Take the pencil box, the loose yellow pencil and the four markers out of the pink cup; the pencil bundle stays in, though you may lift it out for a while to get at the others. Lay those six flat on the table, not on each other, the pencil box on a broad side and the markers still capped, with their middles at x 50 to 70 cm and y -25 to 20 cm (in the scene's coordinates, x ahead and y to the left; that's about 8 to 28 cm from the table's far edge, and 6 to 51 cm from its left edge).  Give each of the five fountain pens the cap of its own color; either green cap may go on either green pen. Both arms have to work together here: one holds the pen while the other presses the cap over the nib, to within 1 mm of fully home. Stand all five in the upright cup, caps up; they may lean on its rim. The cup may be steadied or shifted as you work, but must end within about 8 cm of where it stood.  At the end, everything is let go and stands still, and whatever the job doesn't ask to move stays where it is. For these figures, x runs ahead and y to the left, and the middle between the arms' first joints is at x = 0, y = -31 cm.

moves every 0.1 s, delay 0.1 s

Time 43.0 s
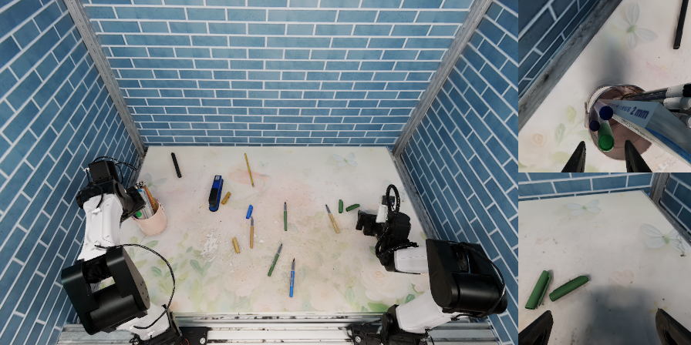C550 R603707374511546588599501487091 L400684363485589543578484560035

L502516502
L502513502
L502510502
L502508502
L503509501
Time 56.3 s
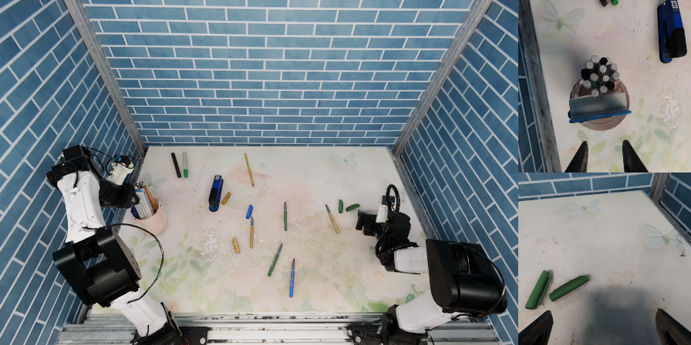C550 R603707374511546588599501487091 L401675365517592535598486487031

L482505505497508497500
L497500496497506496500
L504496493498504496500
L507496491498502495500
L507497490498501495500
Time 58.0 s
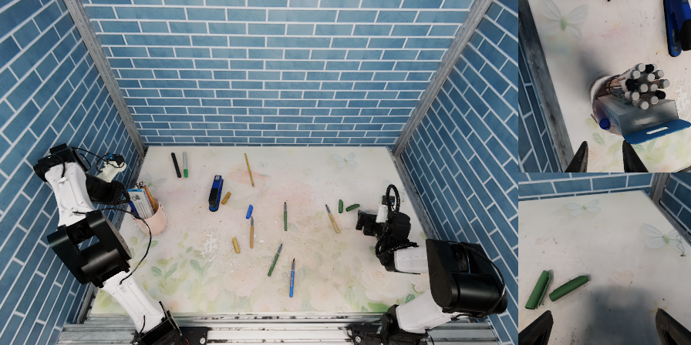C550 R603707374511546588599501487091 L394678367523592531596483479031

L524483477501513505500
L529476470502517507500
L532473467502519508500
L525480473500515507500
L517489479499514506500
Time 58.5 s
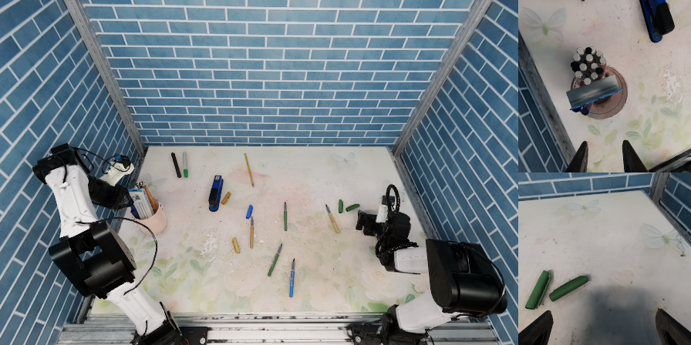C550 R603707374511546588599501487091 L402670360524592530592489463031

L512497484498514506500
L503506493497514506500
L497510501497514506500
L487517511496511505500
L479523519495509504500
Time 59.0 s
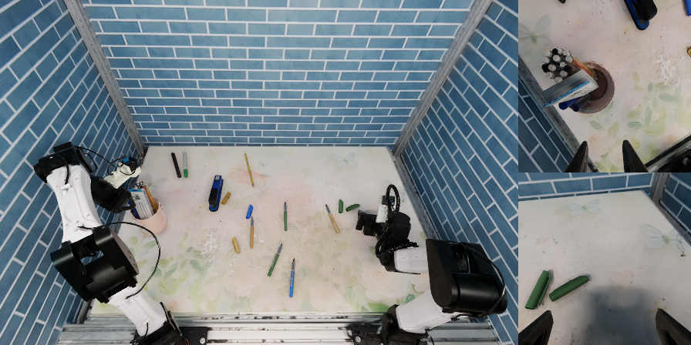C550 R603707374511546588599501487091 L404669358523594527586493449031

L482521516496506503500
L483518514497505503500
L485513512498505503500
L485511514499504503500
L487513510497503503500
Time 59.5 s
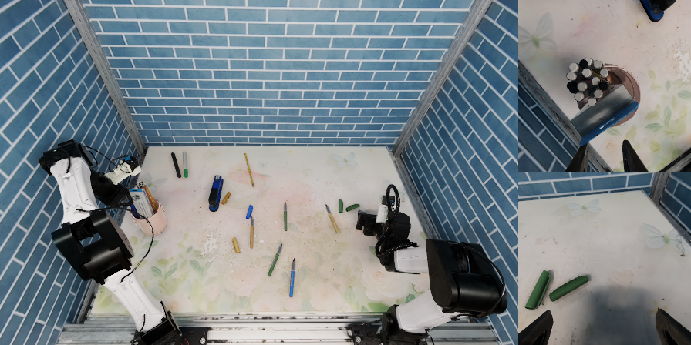C550 R603707374511546588599501487091 L398676366524594522581493442031

L492514504497502502500
L496513501497502502500
L498512499498501502500
L498514500
L499516500
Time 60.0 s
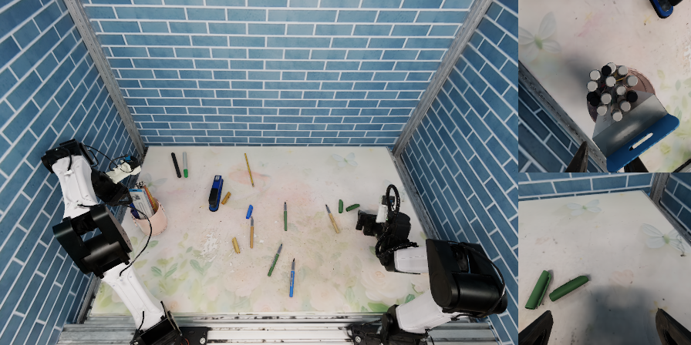C550 R603707374511546588599501487091 L396680368524595521580493440031

L499514500
L499513500
L499511499
L499508499
L499506498
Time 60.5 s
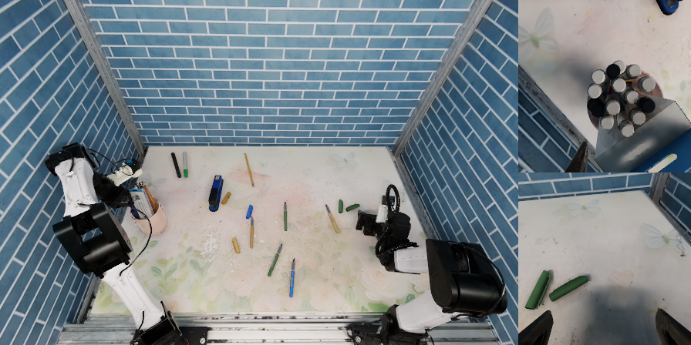C550 R603707374511546588599501487091 L396683369524595521580493440031

L499505498
L500505497
L500505497
L500504497
hold
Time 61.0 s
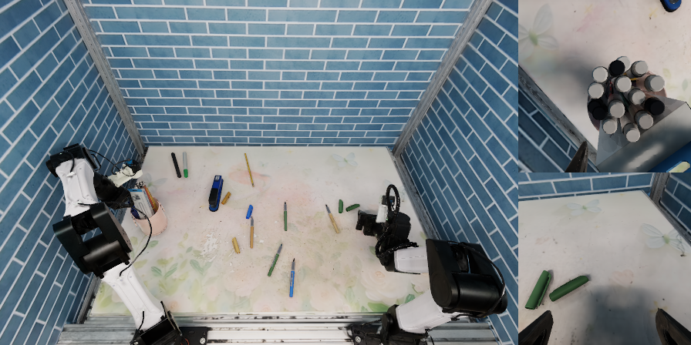C550 R603707374511546588599501487091 L395685368524595520580493440031

hold
hold
L501498500
hold
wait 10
L501499500500501500477
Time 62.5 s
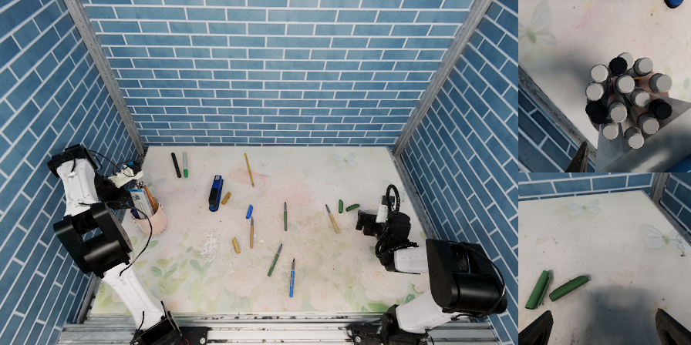C550 R603707374511546588599501487091 L395685368523596519580493440031

L501499500500501500477
L501499500500501500488
hold
hold
hold
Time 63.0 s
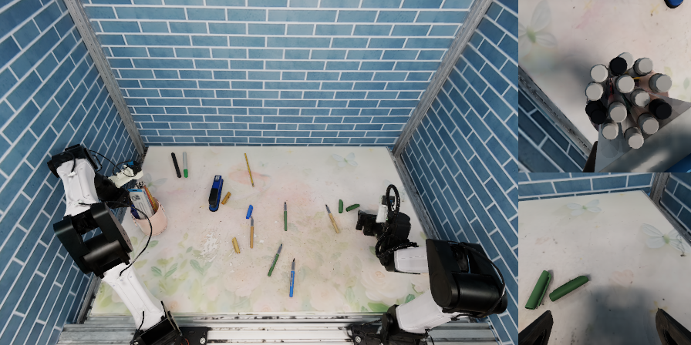C550 R603707374511546588599501487091 L395685368523596519580493440010

hold
hold
hold
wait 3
L501488499
L503476497502500500500
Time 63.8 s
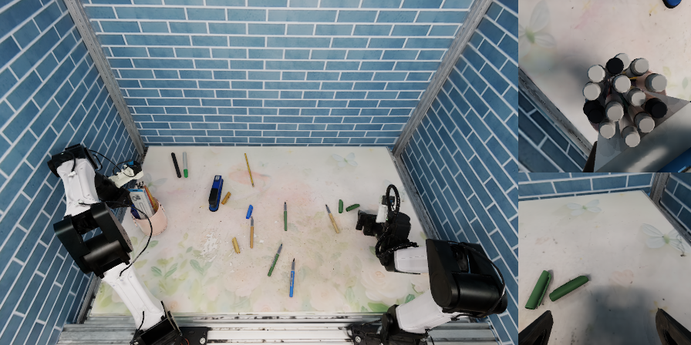C550 R603707374511546588599501487091 L396685368523596518580492440010

L504467496504500501500
L506465494505500502500
L507463491506500502500
L507462490508499502500
L509459487510499503500
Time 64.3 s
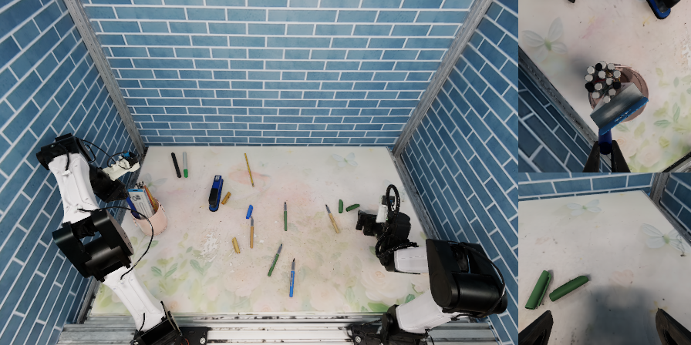C550 R603707374511546588599501487091 L397671367519595525580500440010

L510457485512500504500
L509461487511500503500
L508467489509500502500
L503479494506499500500
L499486498505499500500
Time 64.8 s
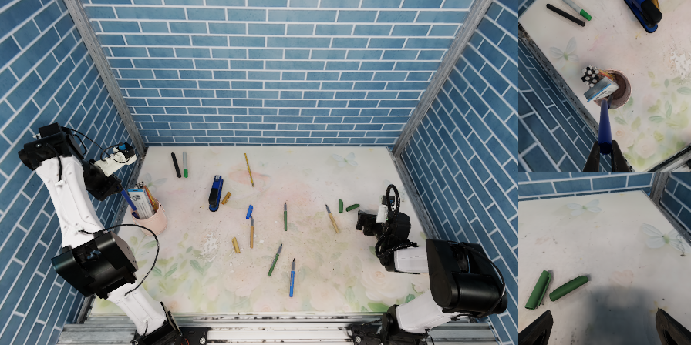C550 R603707374511546588599501487091 L402654361513592537579513440010

L497493500503499499500
L497497501
L497499502
L496500503
L496500503
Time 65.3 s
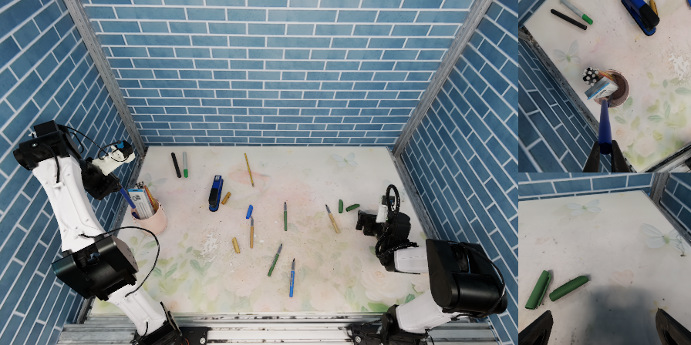C550 R603707374511546588599501487091 L402651360512591539579515440010

L496500503
L497500503
L497501503
L498501503
L498501503
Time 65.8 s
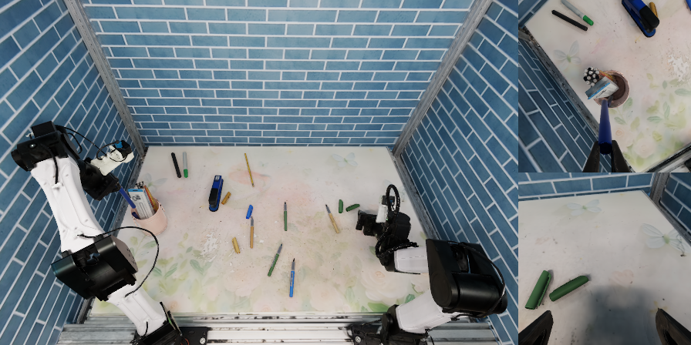C550 R603707374511546588599501487091 L402651360513591540579514441010

L498501502
L499502501
L499502501
hold
L500502500
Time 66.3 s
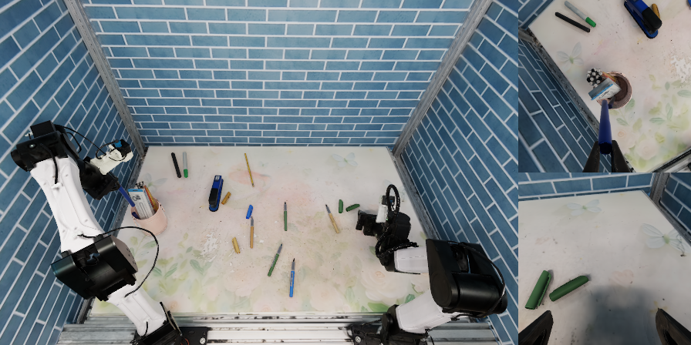C550 R603707374511546588599501487091 L401651361513590541579516441009

L500502500
L500502500
L500502500
L500502500
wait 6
L518501491506495499500
L536501483512490498500
L550497476517485497500
L555480481523482499500
L549482499524480498500
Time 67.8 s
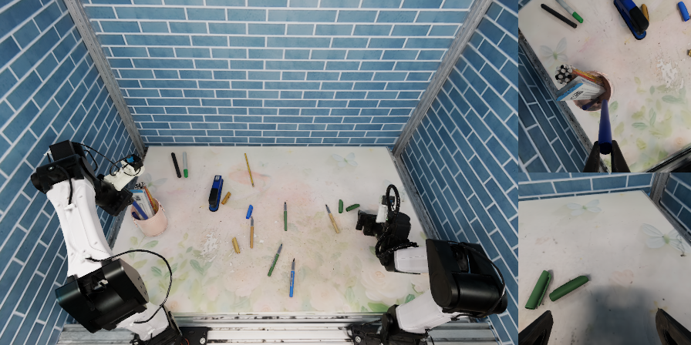C550 R603707374511546588599501487091 L413657352513589545584514448009

L542492515521479496500
L533502538517478495500
L528505554516477495500
L526503563517477496500
L527502567518477495500
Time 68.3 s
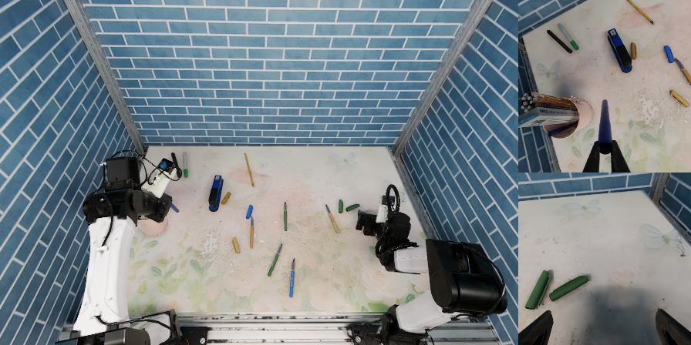C550 R603707374511546588599501487091 L435661356510580560592516463010

L527502568519477495500
L528501567519478494500
L529500567519478494500
L529499566520479494500
L530499566520479494500
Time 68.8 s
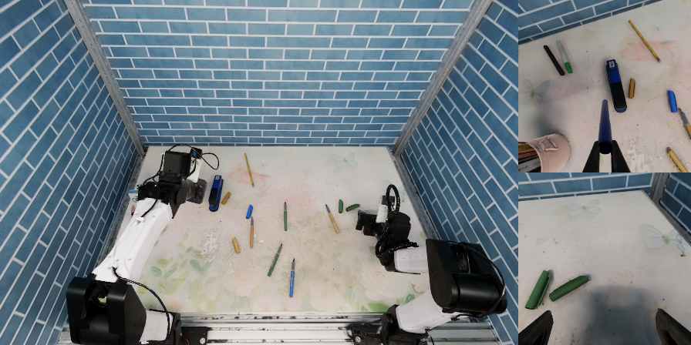C550 R603707374511546588599501487091 L452671378504574567597513480010

L531496566520479494500
L533492567521480494500
L534491566520481493500
L533492564520481493500
L533491564520481493500
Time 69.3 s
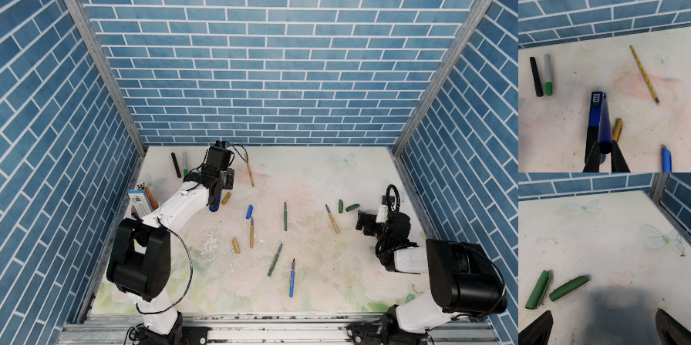C550 R603707374511546588599501487091 L468682399495567574599510498009

L536492565520481493500
L540495566520482492500
L530504555517485493500
L518514542514487495500
L506525516507490496500
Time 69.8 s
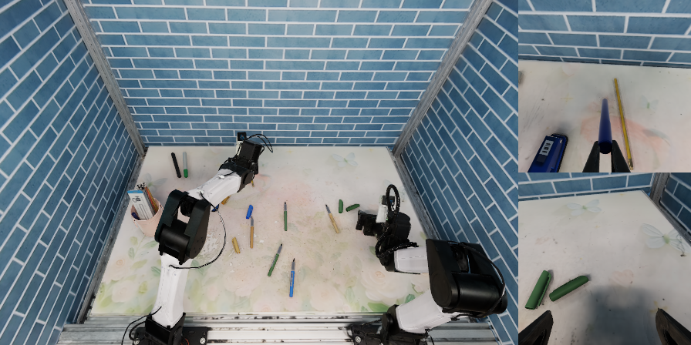C550 R603707374511546588599501487091 L485691422488558581599503513010

L504530499502492496500
L503539487496495497500
L503553480491496498500
L502561479487498499500
L501568479485499500500
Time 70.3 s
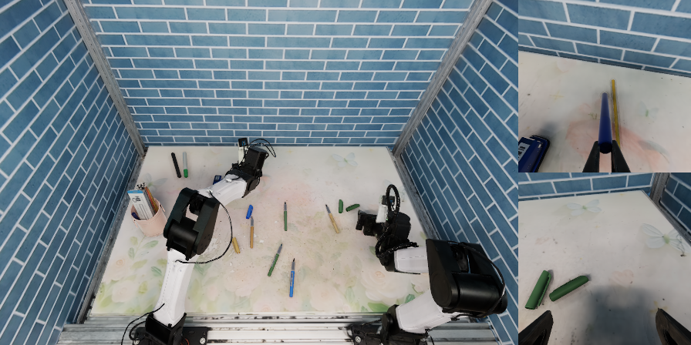C550 R603707374511546588599501487091 L486697423485554583598496520010

L499569480484499502500
L498567481484500503500
L498556482485500503500
L497545484487500503500
L496537485489500503500
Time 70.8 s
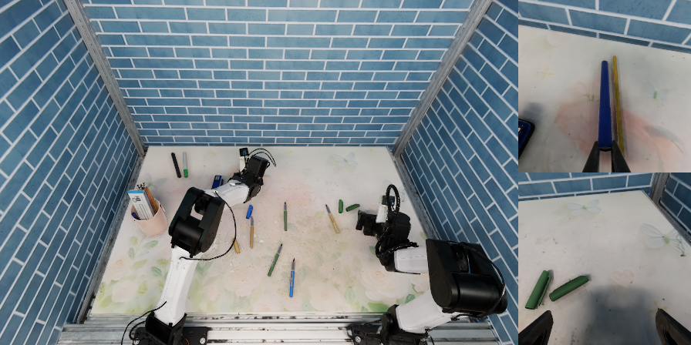C550 R603707374511546588599501487091 L488709421486560579598495521010

L496532486490499503500
L496530486491499503500
L496530487491500504500
L495530487491500504500
L495530487491500504500
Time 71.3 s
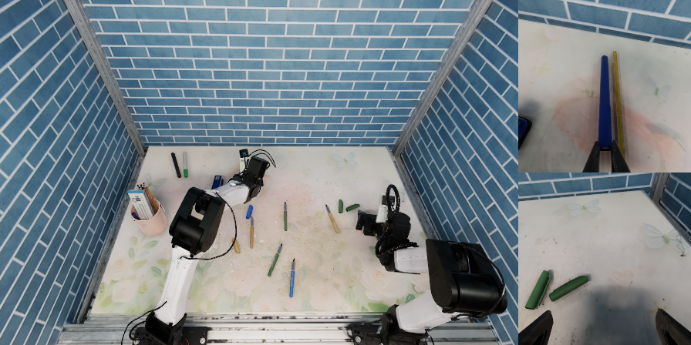C550 R603707374511546588599501487091 L488710420487561578598495521010

L495527488491499504500
L496520490493499503500
L497508494497499502500
L499497499
L501492502
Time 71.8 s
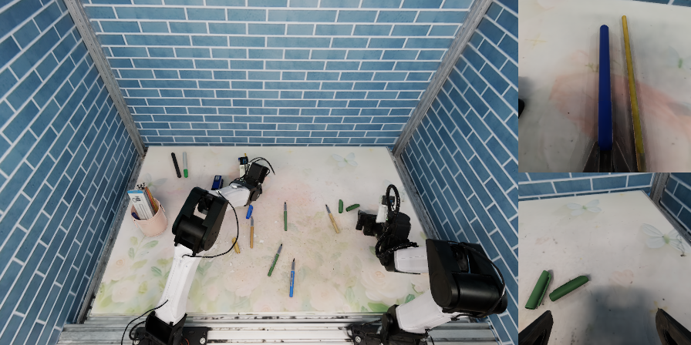C550 R603707374511546588599501487091 L486720416485568572598500521010

L502491503
L502491503
L501491503
L501491503
L501492503
L501492503
L501492503
L501492504
L501492503
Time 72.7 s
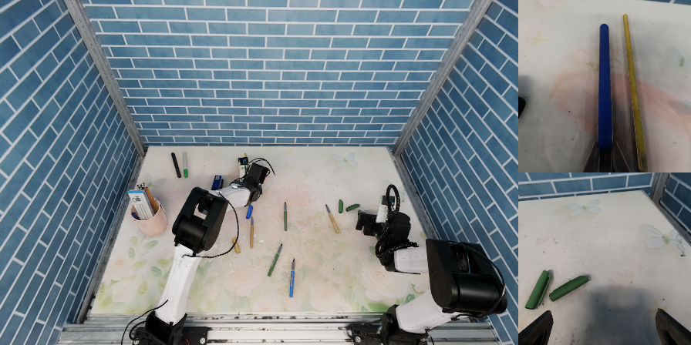C550 R603707374511546588599501487091 L486720416484568572598501521010

L501492504
L501493503
L501493503
L501493503
L501493503
L501493503502500499509
L501493503502500499509
L501476499500500500507
L500459494
L497442492500501500513
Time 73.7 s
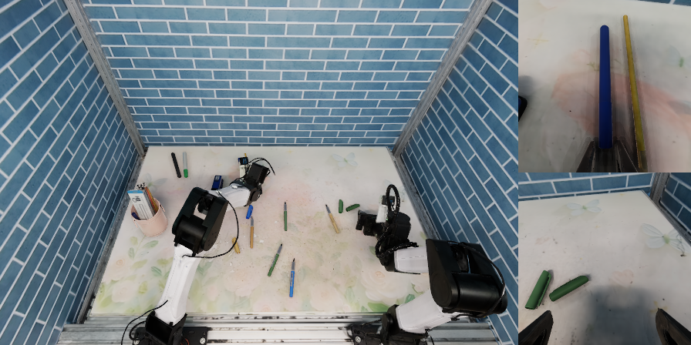C550 R603707374511546588599501487091 L486719415484568571598501521018

L496433494502501498513
L484446486500505498507
L472465476497508498500
L459485464493512500500
L450494462492513501500
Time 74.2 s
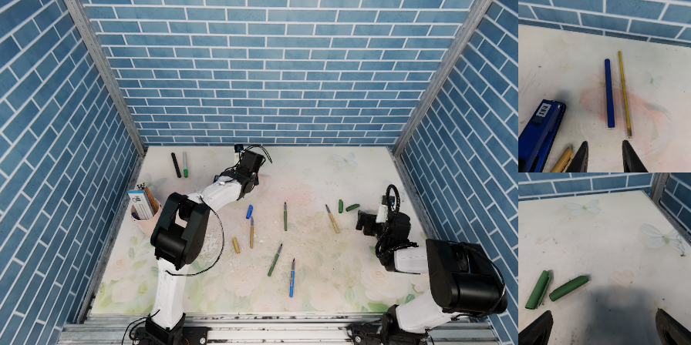C550 R603707374511546588599501487091 L481696409489567574599498517030

L451493464493514501500
L456488466495516500500
L459485466496518499500
L459486464496518500500
L459490461494518500500
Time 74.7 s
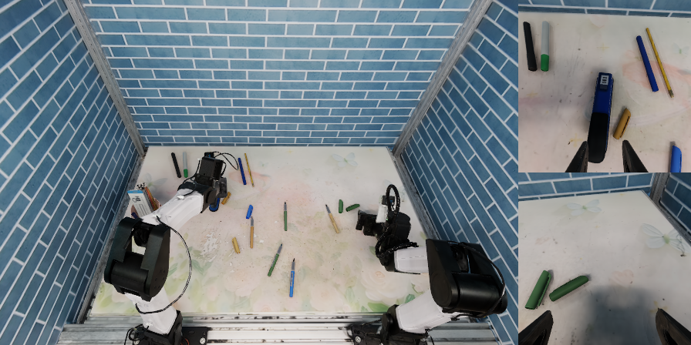C550 R603707374511546588599501487091 L458691392497572569600499505030

L461494458492519500500
L461495457491520500500
L461496455491520499500
L463496454491520499500
L465497452491521498500
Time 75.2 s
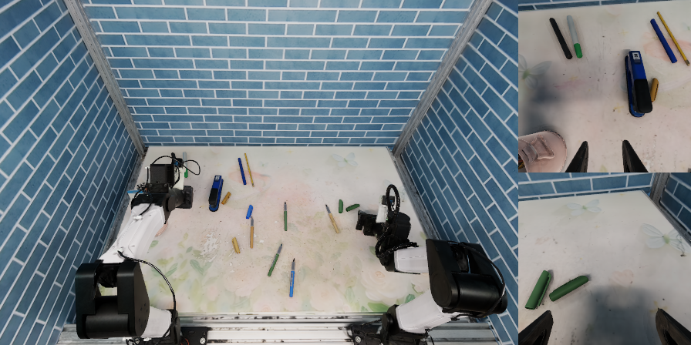C550 R603707374511546588599501487091 L436684377505575566600501492030

L465496452491521498500
L464494453491521497500
L462492464492523498500
L461490475495525499500
L462502492494527498500
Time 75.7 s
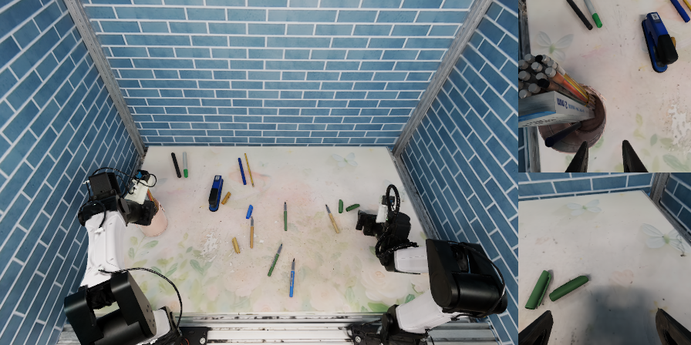C550 R603707374511546588599501487091 L413680360511581558598502479030

L464513502493527497500
L475515507495524497500
L484511507497520497500
L497504503499514496500
L503500502500510495500
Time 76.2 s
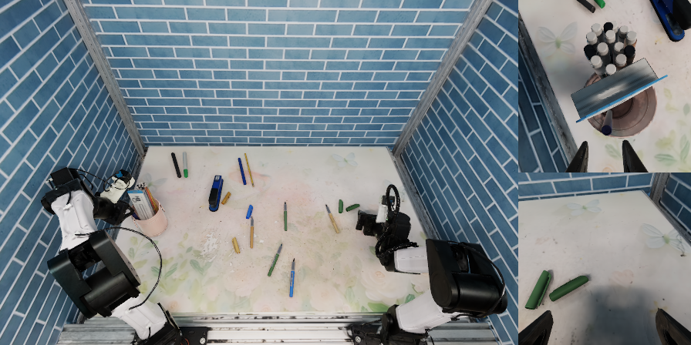C550 R603707374511546588599501487091 L397683362520586548590503457030

L506501500500506494500
L506502500500504493500
L504502501500502493500
L504502502500502493500
L503502502500501494500
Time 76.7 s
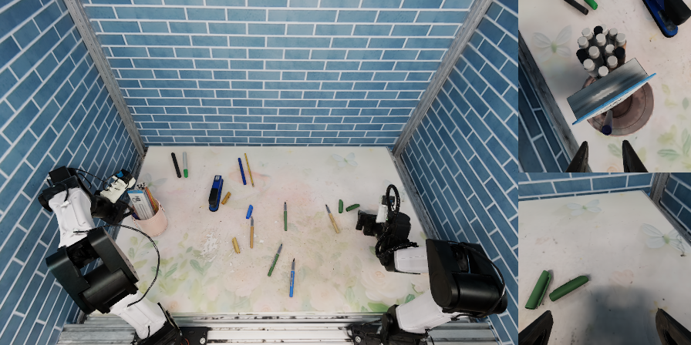C550 R603707374511546588599501487091 L398683362523585547587502452030

L503501501500501496500
L502500500
hold
hold
hold
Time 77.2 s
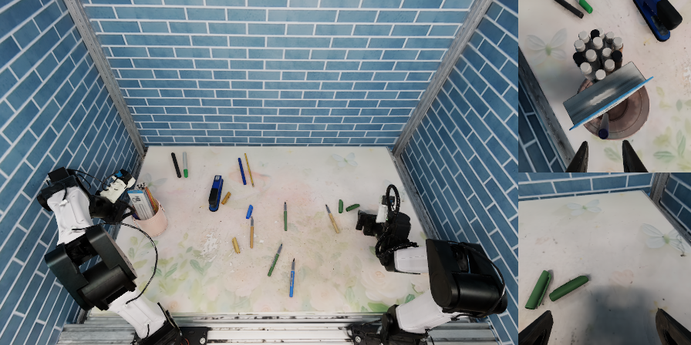C550 R603707374511546588599501487091 L399683362528584546587499451030

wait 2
L500507502500495499500
L500512503500492497500
L500514503500491496500
L502513503500493497500
L502510505501495499500
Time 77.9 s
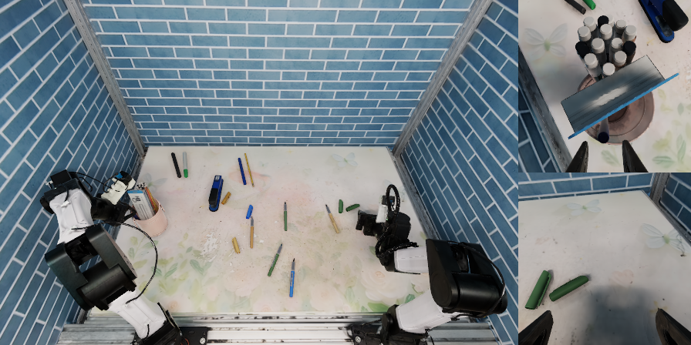C550 R603707374511546588599501487091 L398686362528584547589496455030

L502510505501496500500
L503510504
L503509504
L504509504
L504507504
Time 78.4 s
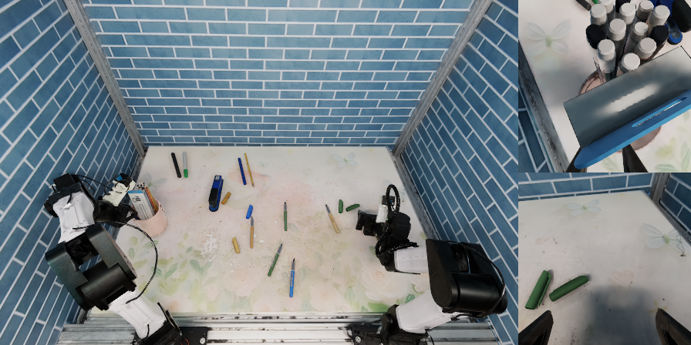C550 R603707374511546588599501487091 L398689363527583548591495458030

L504505503
L503504502
L503504501
L504504500
L504504500
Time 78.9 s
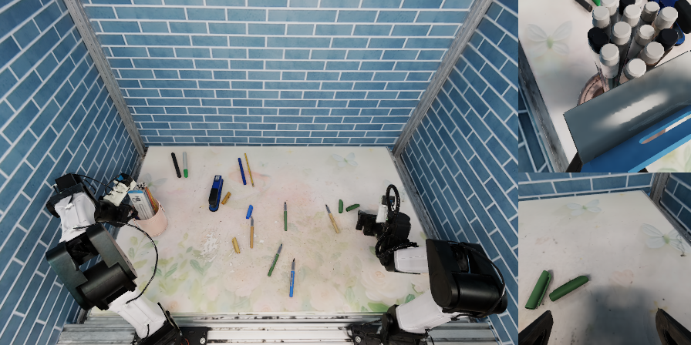C550 R603707374511546588599501487091 L398690364526583549591496459030

L503503500
hold
hold
hold
hold
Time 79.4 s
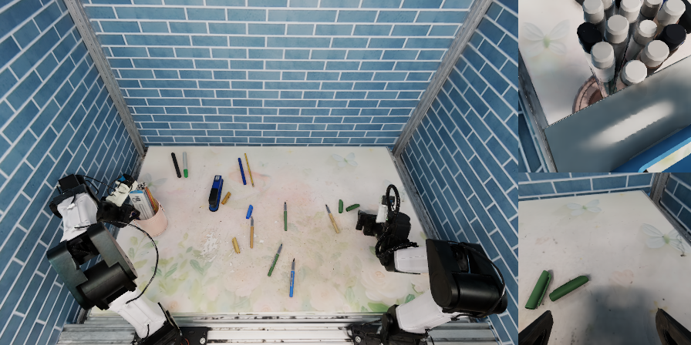C550 R603707374511546588599501487091 L399691364527583549591495459030

hold
hold
hold
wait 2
L500499499500500499478
L501499500500500499478
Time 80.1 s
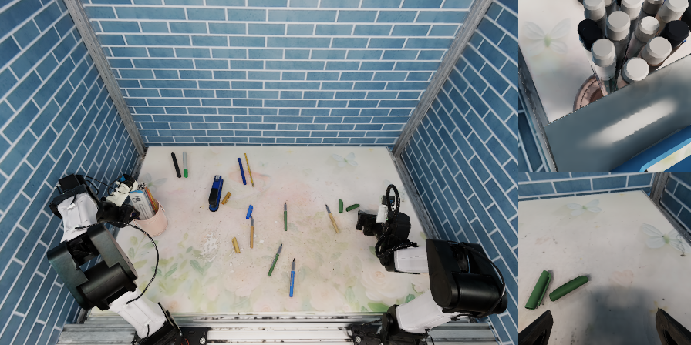C550 R603707374511546588599501487091 L399691364526584549591496459025

L501499500500500499489
hold
hold
hold
L501499500500500499504
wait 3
L504480497498500498500
L508461494497500497500
L508440496498500497500
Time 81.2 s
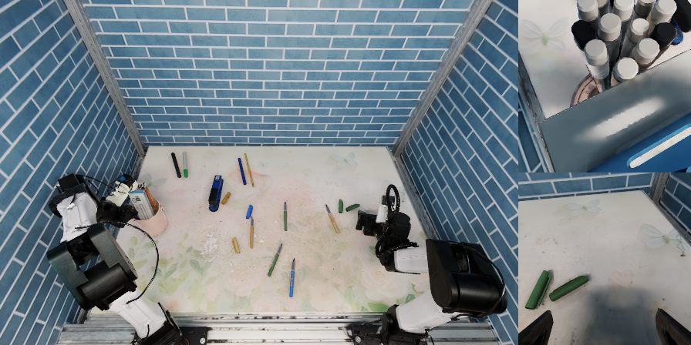C550 R603707374511546588599501487091 L399689363527584547591494459013

L508431498
L508434499499501499500
L508441499499501499500
L507463499497501497500
L504483500496500496500
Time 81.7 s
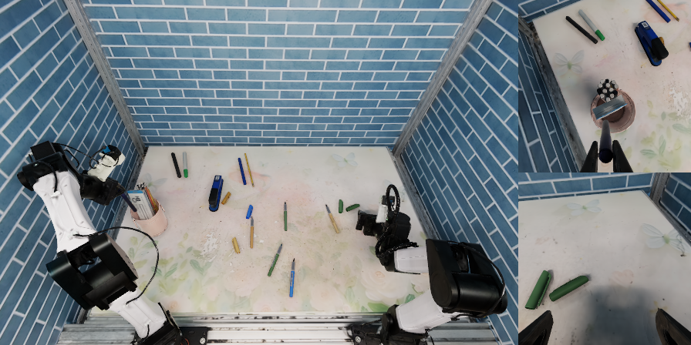C550 R603707374511546588599501487091 L399658365523582553591501459013

L503502500494500495500
L502509501495500495500
L500508503497500497500
L499507505
L498506506
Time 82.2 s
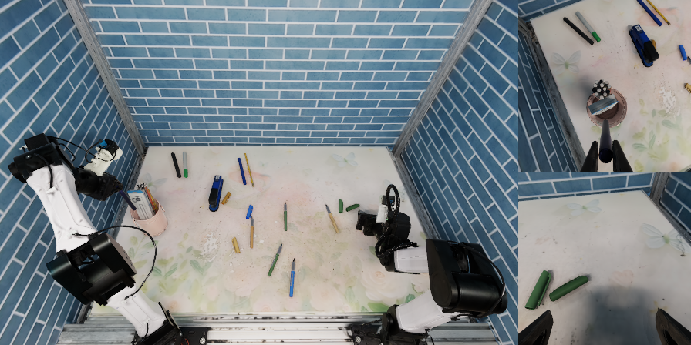C550 R603707374511546588599501487091 L401655363525583550591497460013

L498506506
L498505506
L498503505
L498500503
L498498502
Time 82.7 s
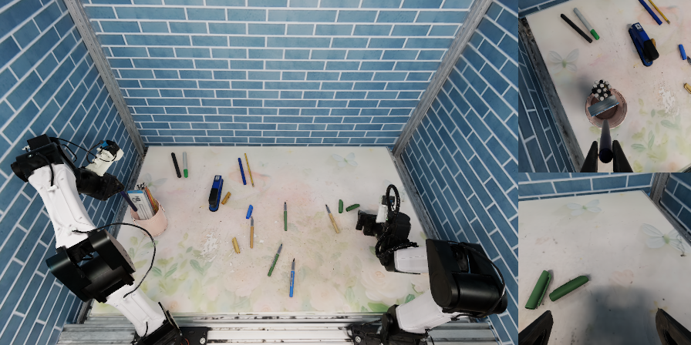C550 R603707374511546588599501487091 L400657364526584548591494460013

L499498502
L499499502
hold
hold
hold
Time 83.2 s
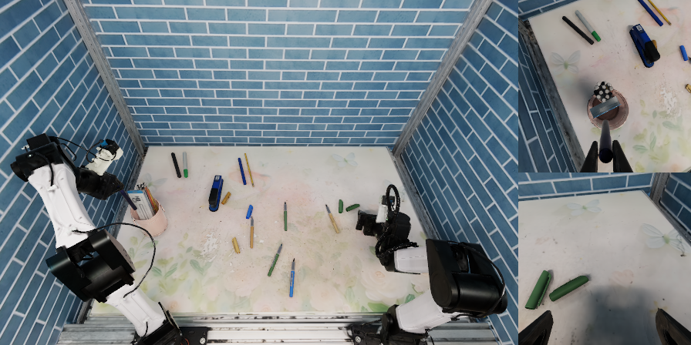C550 R603707374511546588599501487091 L400657365526583549591495459013

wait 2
L518498499508496501500
L536496500516492503500
L553494495520488503500
L554482498524484505500
L543483512524481505500
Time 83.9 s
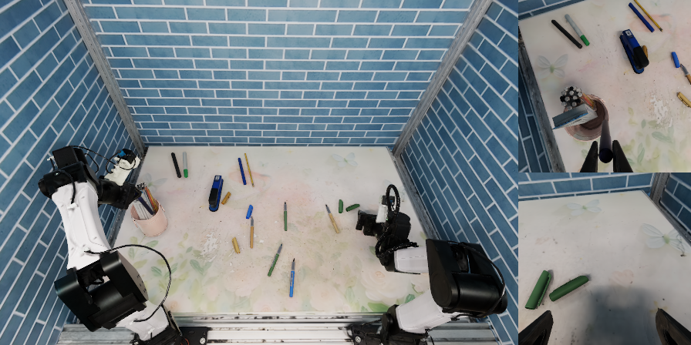C550 R603707374511546588599501487091 L415660361525579557593497463013

L534493524522478503500
L527503541519477500500
L522507550518476499500
L519504557519476499500
L518502560520476499500
